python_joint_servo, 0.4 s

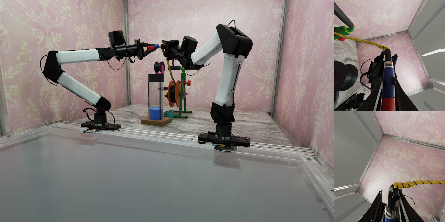R joints 54 78 51 55 -7 80, 235 50 430, 43 79 45, 43 26 -86, 32. L joints -47 36 44 4 5 -79, 179 86 411, 59 -78 19, -27 3 96, 22. Camera -796 -343 273, 92 33 -19, 34 -94 0
right.servo_j([0.940, 1.355, 0.886, 0.963, -0.121, 1.389])
right.gripper.move(0.032)
left.servo_j([-0.827, 0.637, 0.767, 0.067, 0.090, -1.382])
left.gripper.move(0.022)

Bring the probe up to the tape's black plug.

right.servo_j([0.773, 1.417, 0.990, 0.929, -0.559, 1.498])
left.servo_j([-0.827, 0.636, 0.770, 0.073, 0.089, -1.378])
left.gripper.move(0.000)
